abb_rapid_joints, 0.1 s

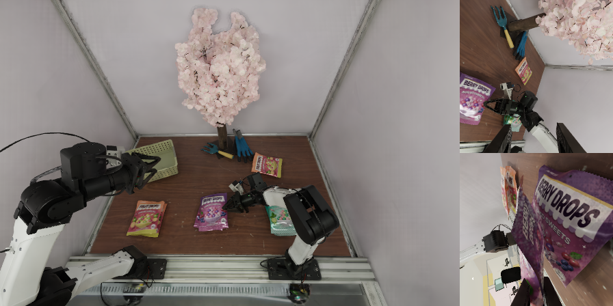R joints 26 96 42 -7 -62 36, 221 -35 76, -18 90 -40, 0 -41 -91, 14. L joints -32 59 98 -69 2 -78, 209 169 419, 71 -48 -51, 31 -44 85, 44. Camera -125 -71 871, 65 2 -76, 1 -100 -2
T_ROB_R: MoveAbsJ [25.5,96.3,41.7,-6.5,-62.4,36.1], vmax, fine, tool0;
T_ROB_R: g_MoveTo 13.9;
T_ROB_L: MoveAbsJ [-32.2,59.3,98.3,-69.1,1.8,-78.1], vmax, fine, tool0;
T_ROB_L: g_MoveTo 43.6;

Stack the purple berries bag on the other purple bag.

T_ROB_R: MoveAbsJ [26.3,97.2,39.6,2.3,-60.0,39.9], vmax, fine, tool0;
T_ROB_R: g_MoveTo 0.0;
T_ROB_L: MoveAbsJ [-32.3,59.6,98.3,-69.1,1.8,-78.1], vmax, fine, tool0;
T_ROB_L: g_MoveTo 44.0;
